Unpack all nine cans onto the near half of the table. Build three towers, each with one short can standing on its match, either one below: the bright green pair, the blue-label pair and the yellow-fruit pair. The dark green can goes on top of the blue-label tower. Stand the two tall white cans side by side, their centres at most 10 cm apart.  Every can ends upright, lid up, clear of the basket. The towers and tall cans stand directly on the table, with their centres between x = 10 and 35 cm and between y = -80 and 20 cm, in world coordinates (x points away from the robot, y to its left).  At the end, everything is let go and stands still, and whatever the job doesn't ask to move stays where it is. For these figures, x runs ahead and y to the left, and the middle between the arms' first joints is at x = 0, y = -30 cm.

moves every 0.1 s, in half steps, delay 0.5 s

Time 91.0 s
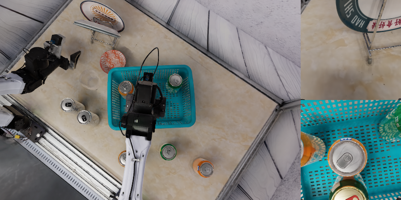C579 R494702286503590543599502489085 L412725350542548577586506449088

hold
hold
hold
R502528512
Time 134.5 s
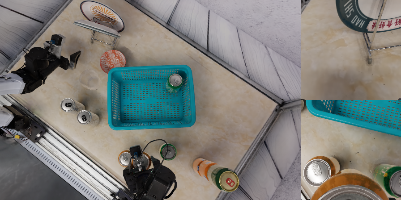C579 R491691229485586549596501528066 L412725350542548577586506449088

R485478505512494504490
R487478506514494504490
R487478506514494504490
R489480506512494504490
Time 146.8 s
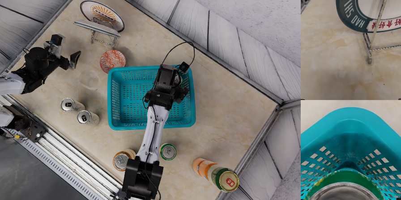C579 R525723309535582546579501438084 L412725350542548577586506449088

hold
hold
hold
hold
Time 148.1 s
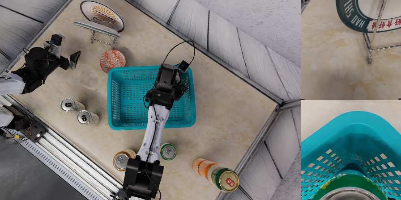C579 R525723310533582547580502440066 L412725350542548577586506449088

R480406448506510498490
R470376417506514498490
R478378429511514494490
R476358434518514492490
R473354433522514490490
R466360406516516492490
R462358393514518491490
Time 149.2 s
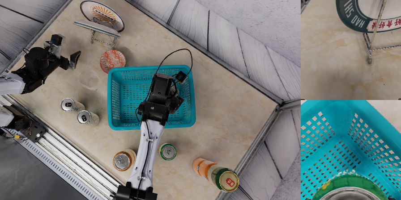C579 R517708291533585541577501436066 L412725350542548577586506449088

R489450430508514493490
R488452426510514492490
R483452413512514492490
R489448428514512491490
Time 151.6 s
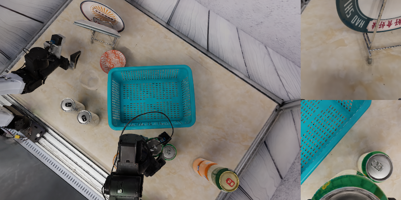C579 R502692243537586535568501427066 L412725350542548577586506449088

R506492504505502496490
R503500508
R500500506
R500500506
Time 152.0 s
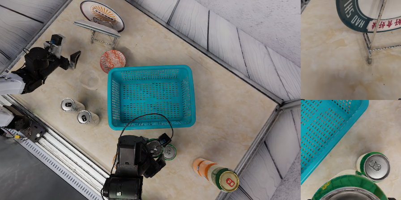C579 R503690242540584537567501426066 L412725350542548577586506449088

R499500504
hold
hold
hold
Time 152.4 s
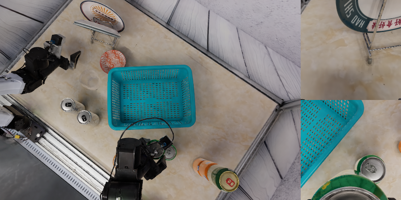C579 R504689242542582538566501425066 L412725350542548577586506449088

R523504492
R546504485
R542506486
R537502484
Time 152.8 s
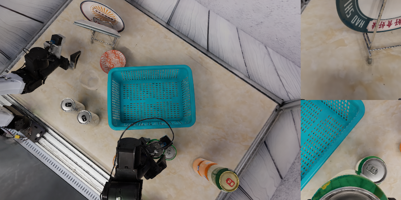C579 R504689242542582539566502425066 L412725350542548577586506449088

R527500491503490501490
R527502493503490503490
R523502494503492501490
R513506500505490503490
R505508503505490503490
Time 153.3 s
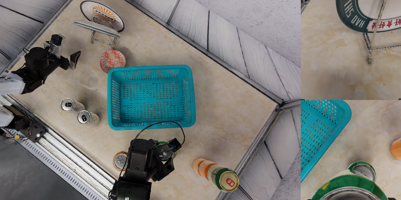C579 R511690239544582535563500422066 L412725350542548577586506449088

R503508503508492504490
R504506505508492504490
R502500506508492504490
R498502507507494502490
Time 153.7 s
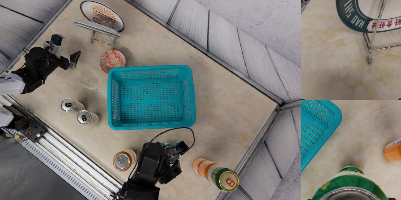C579 R516692237544583535563499423066 L412725350542548577586506449088

R494504508507494502490
R494508506507494502490
R494502506507494502490
R493500504505494503490
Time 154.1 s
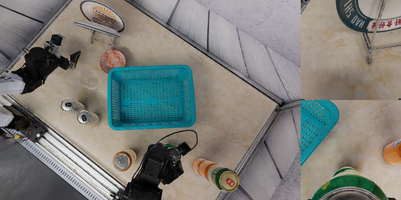C579 R518694236544583535564499423066 L412725350542548577586506449088

R493500504503494503490
R493500504504494505490
R493500504504494505490
R493500504504496505490
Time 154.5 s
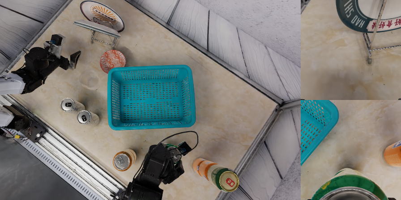C579 R518695237544582536564499423066 L412725350542548577586506449088

R493500504503496503490
R494500502
R496500501
hold
hold
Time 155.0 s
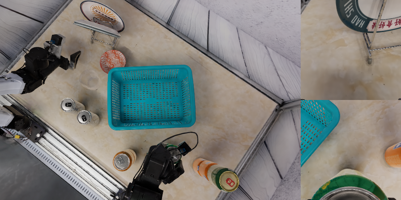C579 R518695237543582537565500424066 L412725350542548577586506449088

hold
hold
R500500500500500500520
R500500500500500500520
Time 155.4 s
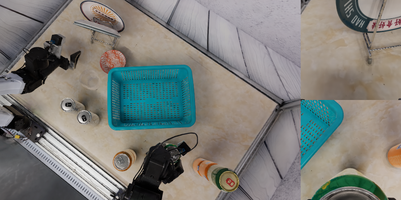C579 R517695238542582539566502425066 L412725350542548577586506449088

R499500498500500500514
R498508494494500502500
R497512492492500503500
R497512492492500503500
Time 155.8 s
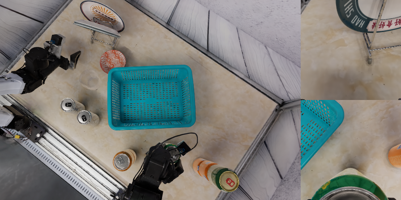C579 R517695238542582539566502425070 L412725350542548577586506449088

R488478483492500503500
R477444474493500504500
R466402467495500504500
R458384461
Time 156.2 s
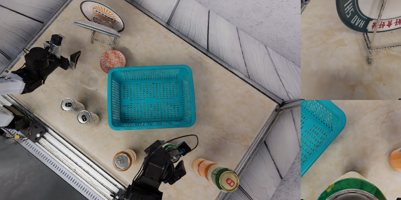C579 R518694239543580542566503425085 L412725350542548577586506449088

R458408455492504503500
R465438451488506502500
R479480456484508503500
R491500467486508503500
R497510480488508502500
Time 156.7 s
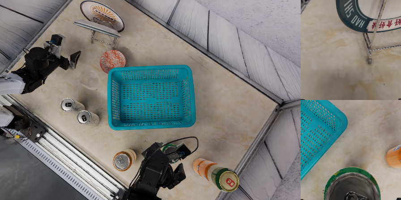C579 R514679237542579544568505427085 L412725350542548577586506449088

R498506488494506500500
R500502494
R501500496
hold
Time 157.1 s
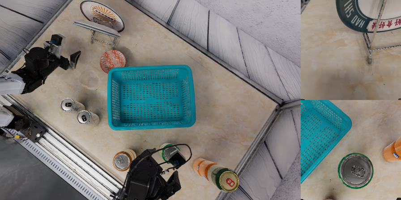C579 R509670232541581542568504426085 L412725350542548577586506449088

hold
hold
hold
hold
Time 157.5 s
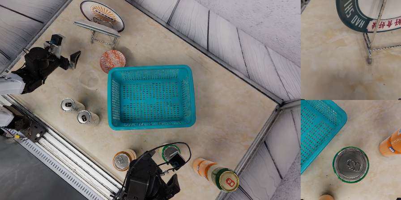C579 R509671231542582539566502425085 L412725350542548577586506449088

hold
hold
hold
hold
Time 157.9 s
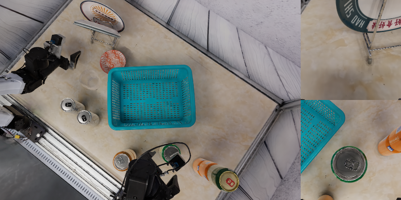C579 R509671230542582538565502424085 L412725350542548577586506449088

hold
hold
hold
hold
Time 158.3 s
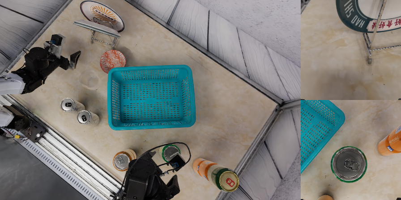C579 R509671230542582539565502424085 L412725350542548577586506449088

hold
hold
hold
hold
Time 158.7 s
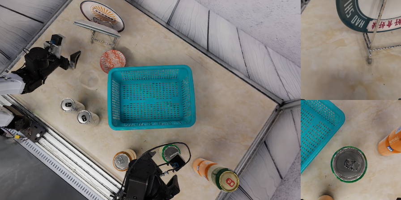C579 R509671230542582539565502424085 L412725350542548577586506449088

done
